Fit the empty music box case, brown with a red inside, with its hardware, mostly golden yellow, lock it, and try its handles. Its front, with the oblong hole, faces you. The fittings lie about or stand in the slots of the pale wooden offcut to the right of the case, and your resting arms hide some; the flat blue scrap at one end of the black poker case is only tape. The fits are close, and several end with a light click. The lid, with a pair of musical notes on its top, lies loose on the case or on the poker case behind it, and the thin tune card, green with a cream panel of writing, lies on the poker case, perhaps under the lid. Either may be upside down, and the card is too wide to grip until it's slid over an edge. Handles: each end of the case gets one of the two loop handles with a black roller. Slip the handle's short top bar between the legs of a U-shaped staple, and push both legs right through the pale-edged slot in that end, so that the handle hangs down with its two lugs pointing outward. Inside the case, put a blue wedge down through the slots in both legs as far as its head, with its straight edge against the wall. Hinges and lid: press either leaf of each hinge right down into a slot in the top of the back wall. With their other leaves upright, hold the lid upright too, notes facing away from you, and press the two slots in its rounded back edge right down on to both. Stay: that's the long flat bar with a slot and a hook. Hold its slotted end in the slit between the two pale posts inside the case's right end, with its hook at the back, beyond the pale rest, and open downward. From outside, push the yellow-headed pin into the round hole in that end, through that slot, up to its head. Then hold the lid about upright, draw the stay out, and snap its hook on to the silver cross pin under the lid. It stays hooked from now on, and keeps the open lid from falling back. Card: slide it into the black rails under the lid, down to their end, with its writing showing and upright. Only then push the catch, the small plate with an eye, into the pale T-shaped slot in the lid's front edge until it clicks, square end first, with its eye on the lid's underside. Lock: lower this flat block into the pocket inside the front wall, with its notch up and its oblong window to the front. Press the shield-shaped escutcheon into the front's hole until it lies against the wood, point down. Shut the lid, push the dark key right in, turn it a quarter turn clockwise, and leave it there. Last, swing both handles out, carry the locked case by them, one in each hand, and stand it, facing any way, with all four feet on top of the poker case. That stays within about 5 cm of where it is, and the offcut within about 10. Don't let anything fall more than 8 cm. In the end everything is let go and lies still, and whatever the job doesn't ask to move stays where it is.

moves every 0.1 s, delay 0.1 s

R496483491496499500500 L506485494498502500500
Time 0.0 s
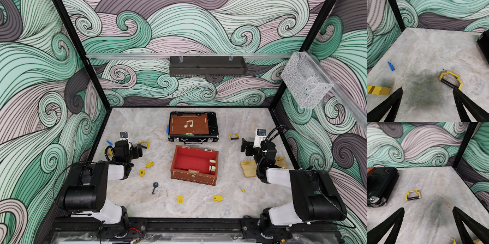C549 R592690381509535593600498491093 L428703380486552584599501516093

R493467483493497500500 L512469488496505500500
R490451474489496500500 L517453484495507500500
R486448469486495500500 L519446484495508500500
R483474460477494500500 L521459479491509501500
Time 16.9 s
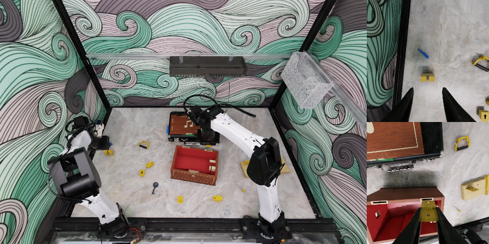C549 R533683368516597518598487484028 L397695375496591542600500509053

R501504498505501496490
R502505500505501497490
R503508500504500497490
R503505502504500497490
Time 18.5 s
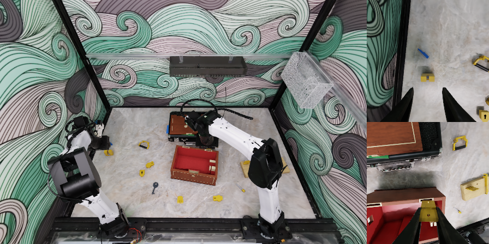C549 R533685367520595522597483483028 L397695375496591542600500509053

R501496500497502503490
R501499500497502503490
R500503498497501502490
R501505498496501501490
R501505498497501501490
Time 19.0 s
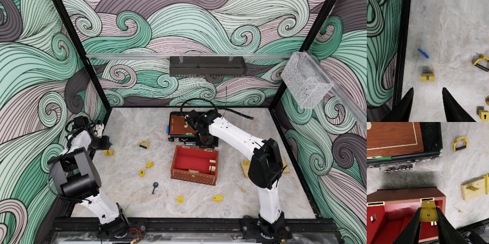C549 R532684367519595523597485483028 L397695375496591542600500509053

R501505498497501501490
R501505498497501501490
R501505498497501501490
R501505498497501501490
R502504499497501501490
R502504499497501501490
R501504499
R501503498
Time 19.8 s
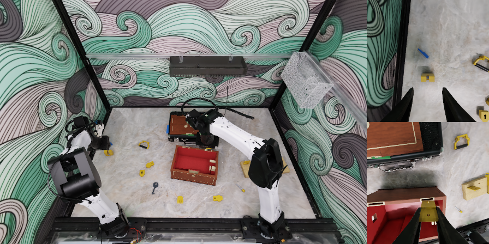C549 R532684367518596521597486482028 L397695375496591542600500509053

R500503498
R501503499
R501503499
R501502499
R500502499
R500502500
R500502500
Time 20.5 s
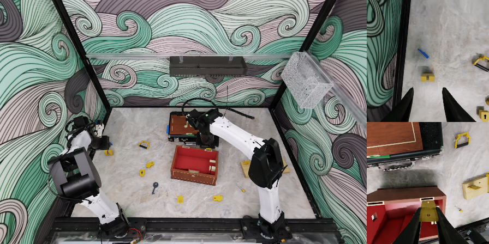C549 R532685366518596520597486482028 L397695375496591542600500509053

R500502500
hold
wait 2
R500502500
R500503500
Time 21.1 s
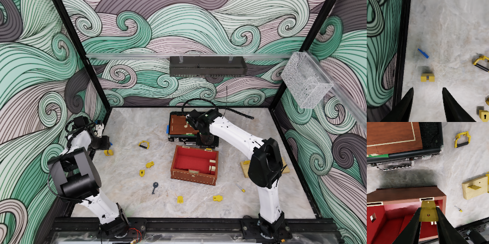C549 R533685366518596519597485482028 L397695375496591542600500509053

R499503501
R498502502
R498503503
R498503503
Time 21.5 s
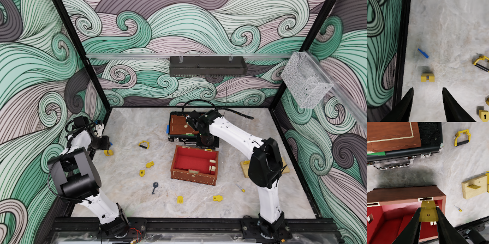C549 R533686366519596518597484482028 L397695375496591542600500509053

R495503503
R492502503
R492502503
R494504503
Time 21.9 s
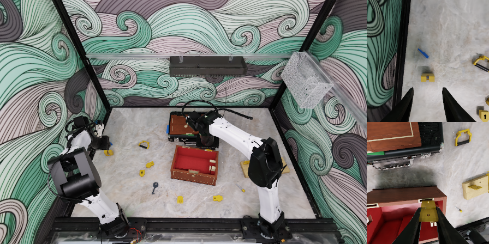C549 R533687366519596518597484482028 L397695375496591542600500509053

R494504503
R494504502
R494504502
R494504502
R495504502
R495504502
R495504501
R495504501
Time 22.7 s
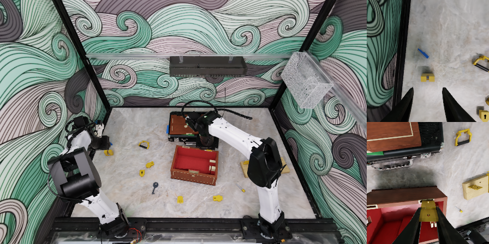C549 R533688366520596519597484482028 L397695375496591542600500509053

R496503501
R496503501
R496503501
R496503502
R497503502
R496503502
R496503502
R497503502
R497503502
R496503502
R499499502
R501496503
R501492502
R502489502
R499485500
R497481498
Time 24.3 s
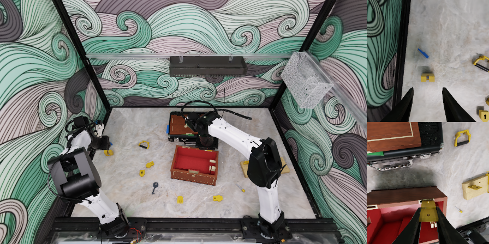C549 R532688366520596519597484481028 L397695375496591542600500509053

R500482499
R504485501
R505489501
R506491501
